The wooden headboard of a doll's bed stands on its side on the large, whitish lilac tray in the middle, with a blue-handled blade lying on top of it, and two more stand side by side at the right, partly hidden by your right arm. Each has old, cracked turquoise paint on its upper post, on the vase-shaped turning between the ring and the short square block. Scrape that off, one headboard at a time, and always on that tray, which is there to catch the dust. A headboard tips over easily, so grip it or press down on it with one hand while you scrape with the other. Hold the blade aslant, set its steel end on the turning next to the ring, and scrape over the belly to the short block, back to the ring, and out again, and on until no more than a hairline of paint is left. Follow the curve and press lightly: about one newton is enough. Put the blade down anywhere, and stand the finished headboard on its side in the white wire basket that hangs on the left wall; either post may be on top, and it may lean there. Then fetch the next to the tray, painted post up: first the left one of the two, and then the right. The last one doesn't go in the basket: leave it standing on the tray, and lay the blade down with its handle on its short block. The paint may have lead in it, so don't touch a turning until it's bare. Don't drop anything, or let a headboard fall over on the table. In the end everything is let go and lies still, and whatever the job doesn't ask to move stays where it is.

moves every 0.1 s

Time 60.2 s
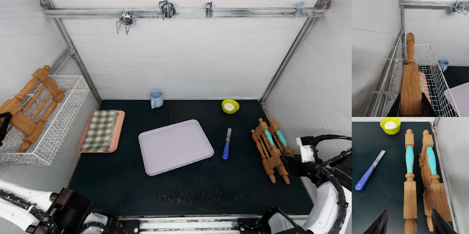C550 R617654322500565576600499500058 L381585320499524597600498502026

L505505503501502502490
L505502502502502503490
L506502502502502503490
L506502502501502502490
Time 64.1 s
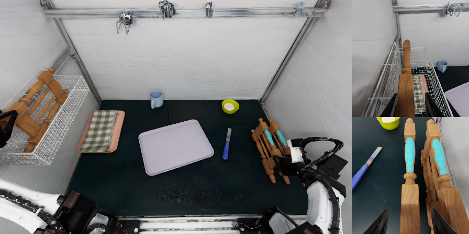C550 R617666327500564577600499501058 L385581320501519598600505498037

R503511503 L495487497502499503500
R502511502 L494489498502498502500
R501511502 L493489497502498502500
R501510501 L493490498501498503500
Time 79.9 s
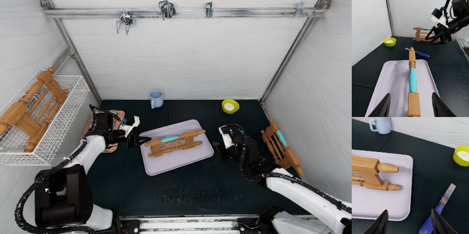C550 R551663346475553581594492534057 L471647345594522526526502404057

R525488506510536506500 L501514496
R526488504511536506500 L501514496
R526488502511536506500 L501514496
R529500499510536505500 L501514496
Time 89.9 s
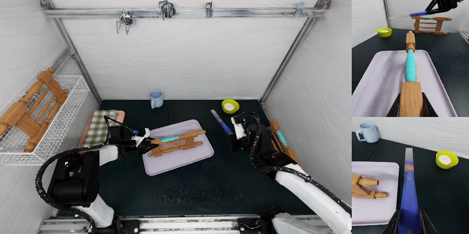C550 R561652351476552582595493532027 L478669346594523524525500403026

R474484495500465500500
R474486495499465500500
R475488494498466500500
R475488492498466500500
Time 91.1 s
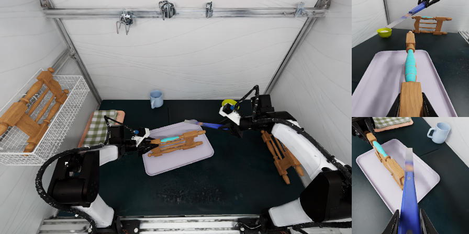C550 R549646354428562532537494593027 L478669346594523524525500403026

R481489480493469498500
R480487480493476493500
R481487479492482491500
R483489477492488490500
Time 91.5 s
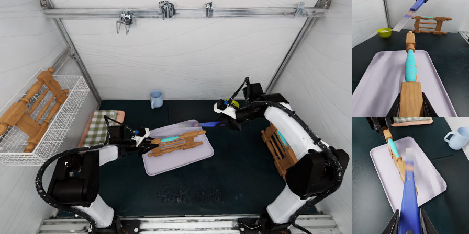C550 R544642355428568516516494599027 L478669346594523524525500403026

R490494481492492491500
R495498484492496491500
R496500487492497490500
R494498488493498490500
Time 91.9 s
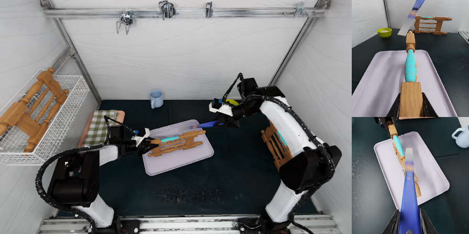C550 R542640354434575511511495599027 L478669346594523524525500403026

R493496489494498490500
R494496488493499491500
R496499488493500493500
R498502488493500496500
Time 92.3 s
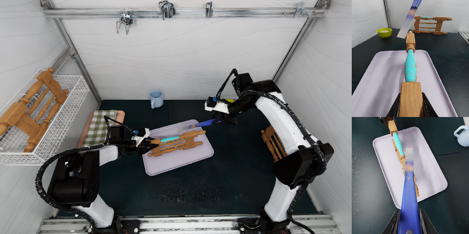C550 R540638354440580511509493599027 L478669346594523524525500403026

R500503487493501498500
R499502489493501499500
R498501490494500500500
R498500490494500500500
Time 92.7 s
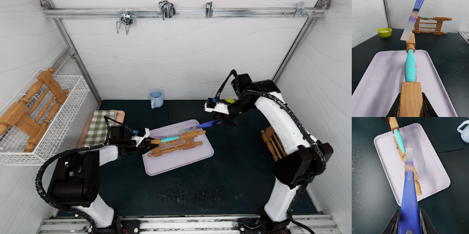C550 R541639353442581509509496600027 L478669346594523524525500403026

R497499492496500500500
R497499494
R498499496
R499498498
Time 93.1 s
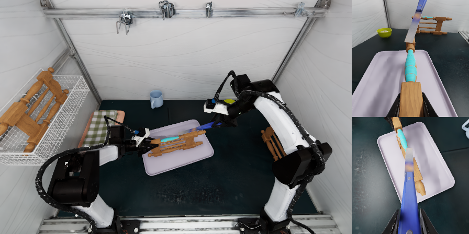C550 R540639352442581506509499600027 L478669346594523524525500403026

hold
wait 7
R500501500500500498500
R500503499500501496500
R499504498500502494500
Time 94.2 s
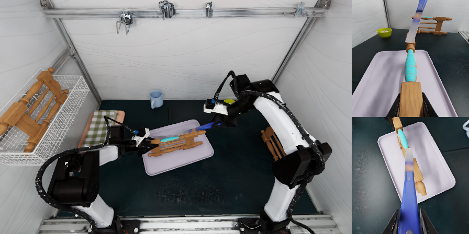C550 R540639351443582506509499600027 L478669346594523524525500403026

R498506498500503492500
R499507499500503492500
R500507499500503492500
R503506501501503493500
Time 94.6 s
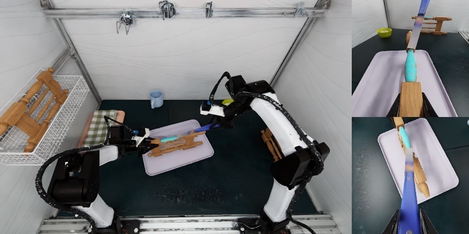C550 R538640350446584505510500600027 L478669346594523524525500403026

R506505502501503493500
R504504502501503494500
R501503501501502495500
R495502500501502496500
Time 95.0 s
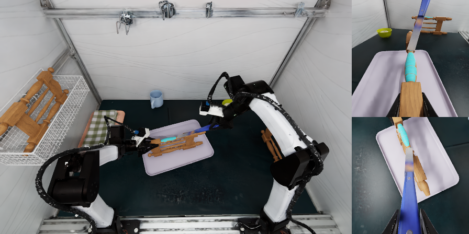C550 R538641349449586506512500599027 L478669346594523524525500403026

R490502499501501497500
R485502498
R483501498
R482501499502502498500
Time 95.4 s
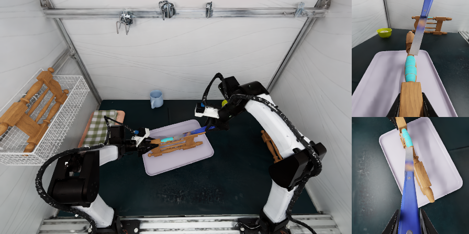C550 R532641347449586504511501599027 L478669346594523524525500403026

R481500500502503499500
R480501500503504498500
R479501500503505498500
R479502499503506496500
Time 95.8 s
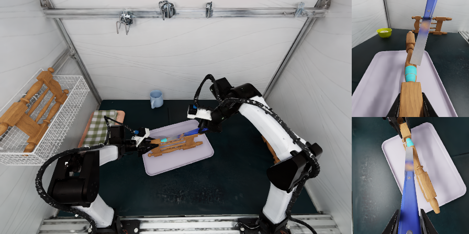C550 R524640344449586505511502599027 L478669346594523524525500403026

R479503498502507496500
R481504497502507495500
R482504497502507495500
R487504499503506495500
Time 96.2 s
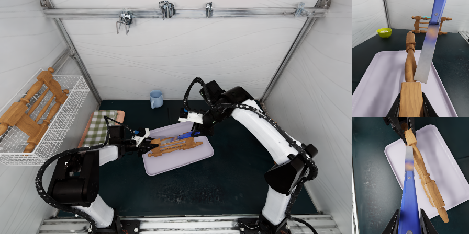C550 R517641340452587505515502599027 L478669346594523524525500403026

R491503501503505496500
R499502506504502498500
R505503509504499498500
R515503514504497499500
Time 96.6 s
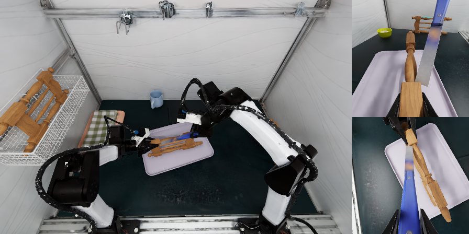C550 R517641340453588506516502599027 L478669346594523525525500403026

R525503518504495500500
R534503520503495500500
R540505520503496498500
R540506515502496497500
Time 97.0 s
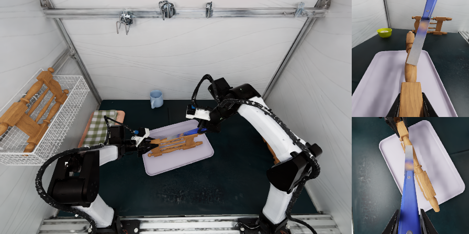C550 R526641346451587507514500599027 L478669346594523525525500403026

R537507510501496496500
R534507507500496496500
R531507506500497496500
R525506504500498496500
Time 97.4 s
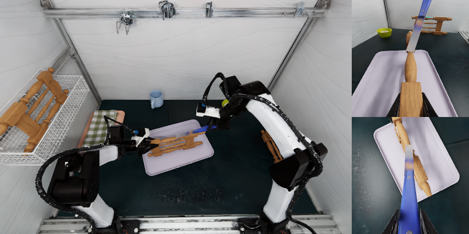C550 R537641349453588507514499599027 L478669346594523525525500403026

R520506503500498497500
R513505502500498497500
R510505501
R502505500500500497500
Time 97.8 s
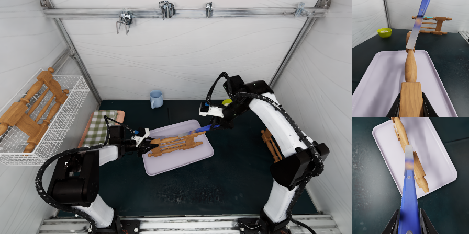C550 R539641350453588508513498599027 L478669346594523525525500403026

R496504498
R486504496499501498500
R480503495
R475503494500502499500
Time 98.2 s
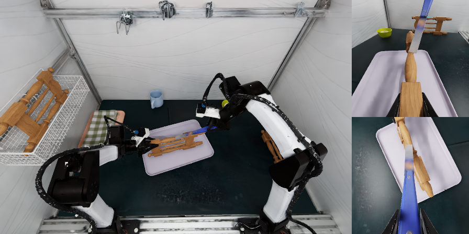C550 R534641347452588505512501599027 L478669346594523525525500403026

R474502497501503499500
R473503498502505498500
R472504496502507496500
R473505495502508495500
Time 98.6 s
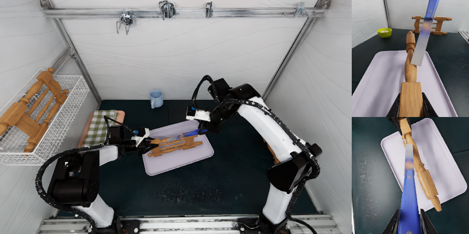C550 R524641343452588505513501599027 L478669346594523525525500403026

R474506494502509494500
R481506497502509494500
R487505500502509495500
R492504503502506496500
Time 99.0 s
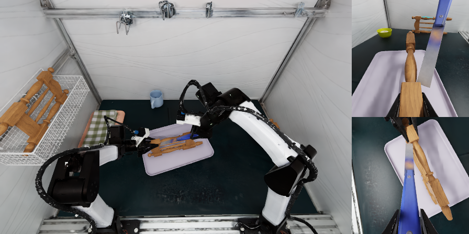C550 R517642338456590506517502598027 L478669346594523525525500403026

R495503504503503498500
R504499512504499501500
R512496520505497504500
R523493520505497510500
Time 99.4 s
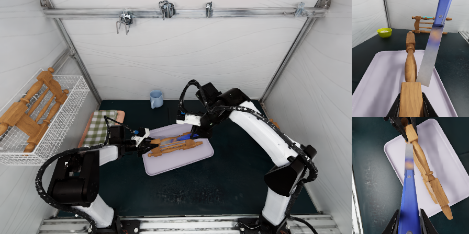C550 R518641339455589506518502598027 L478669346594523525525500403026

R529491518505497513500
R530490512505498513500
R518488505506497510500
R511487501506497510500
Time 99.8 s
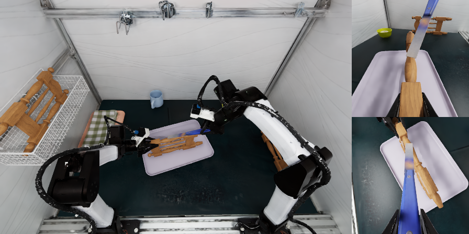C550 R528640344446584508520504598027 L478669346594523525525500403026

R509490500505497510500
R511493500504499509500
R512493502504500508500
R510493502505500507500
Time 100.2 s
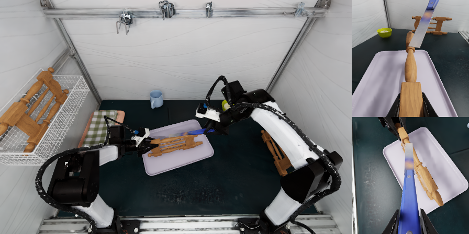C550 R531639343440580508520505598027 L478669346594523525525500403026

R508493501505499506500
R508493501504499506500
R508494502504500506500
R507495501504500505500
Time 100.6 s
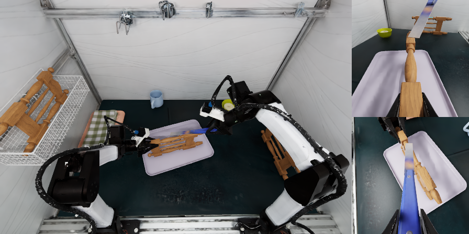C550 R534638343437577509521506598027 L478669346594523525525500403026

R505496500504499503500
R502495501504499502500
R501496501504499502500
R501496501504499502500
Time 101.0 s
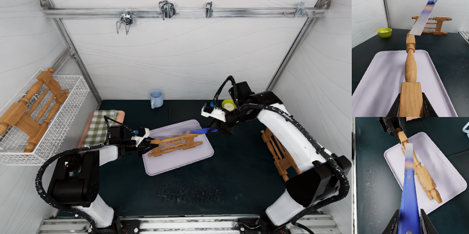C550 R534638343436576509521506598027 L478669346594523525525500403026

R502496501504499501500
R502497501504499501500
R502497501503499501500
R501499501
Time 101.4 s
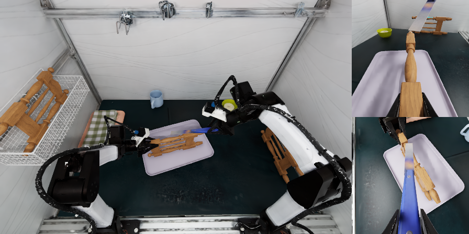C550 R534637343435575511520504598027 L478669346594523525525500403026

hold
hold
hold
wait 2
R508505503501507502490 L500500500500499500490
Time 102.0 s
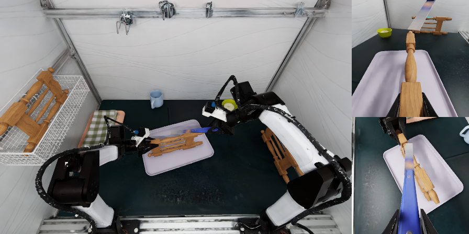C550 R535637343434575511520503598027 L478669346594523525525500403026

R516509506503513503490
R524512510505519505490
R526508517508523507490
R526508522509525507490
